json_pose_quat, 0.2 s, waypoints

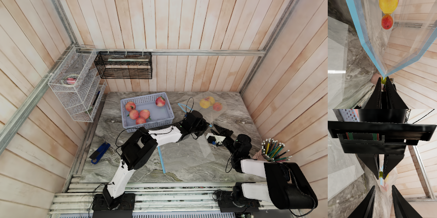R 333 -232 151, 89 43 -16, 31 -31 90, 35. L 360 -200 146, 42 -79 -45, 33 -33 88, 10. Camera -117 72 882, 63 -2 -77, -2 -100 1
{"right": {"position": [0.333, -0.232, 0.151], "rotation": [0.218, 0.532, 0.543, 0.611], "gripper": 0.035}, "left": {"position": [0.360, -0.200, 0.146], "rotation": [0.516, 0.811, 0.260, 0.091], "gripper": 0.010}}

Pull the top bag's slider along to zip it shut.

{"right": {"position": [0.339, -0.229, 0.148], "rotation": [0.215, 0.534, 0.541, 0.613], "gripper": 0.036}, "left": {"position": [0.361, -0.200, 0.145], "gripper": 0.000}}
